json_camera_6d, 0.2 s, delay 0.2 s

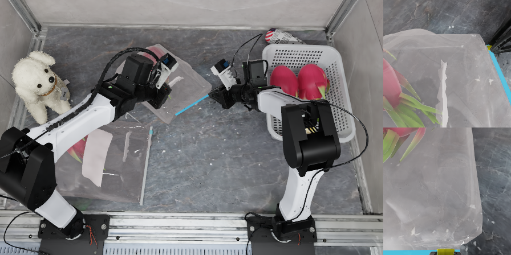R 75 -116 990, -69 -8 72, 64 -52 56, 14. L -79 -124 883, 45 -21 87, 73 65 -22, 2. Camera 909, 1 -38 -92
{"right": {"position": [0.075, -0.116, 0.990], "rotation": [-0.328, -0.850, -0.413, 0.641, -0.521, 0.563], "gripper": 0.014}, "left": {"position": [-0.079, -0.124, 0.883], "rotation": [0.513, -0.734, -0.446, 0.731, 0.646, -0.221], "gripper": 0.002}}

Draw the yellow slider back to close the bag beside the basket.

{"right": {"position": [0.070, -0.112, 0.984], "rotation": [-0.339, -0.859, -0.384, 0.649, -0.509, 0.565], "gripper": 0.012}, "left": {"position": [-0.078, -0.122, 0.882], "rotation": [0.511, -0.736, -0.445, 0.710, 0.653, -0.265], "gripper": 0.000}}
